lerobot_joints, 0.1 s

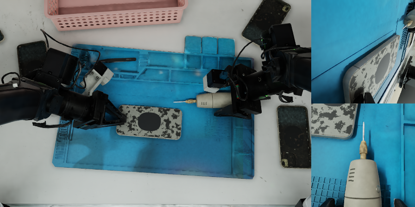R joints 6 107 54 -32 -41 -81, 289 -153 22, -2 66 -75, 100 2 -2, 59. L joints -21 106 42 -7 52 -24, 242 71 21, -9 -81 -59, -5 -58 81, 0. Camera -5 -6 859, 32 0 -95, 0 -100 0
{"right_j1.pos": 6.2, "right_j2.pos": 107.5, "right_j3.pos": 53.8, "right_j4.pos": -32.4, "right_j5.pos": -41.3, "right_j6.pos": -81.5, "right_grip.pos": 68, "left_j1.pos": -20.7, "left_j2.pos": 106.2, "left_j3.pos": 41.9, "left_j4.pos": -7.4, "left_j5.pos": 52.2, "left_j6.pos": -24.1, "left_grip.pos": 0}

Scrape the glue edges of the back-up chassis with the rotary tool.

{"right_j1.pos": 6.4, "right_j2.pos": 107.6, "right_j3.pos": 54.3, "right_j4.pos": -32.9, "right_j5.pos": -40.4, "right_j6.pos": -80.8, "right_grip.pos": 68, "left_j1.pos": -20.7, "left_j2.pos": 106.7, "left_j3.pos": 42.4, "left_j4.pos": -8.0, "left_j5.pos": 49.7, "left_j6.pos": -23.5, "left_grip.pos": 0}
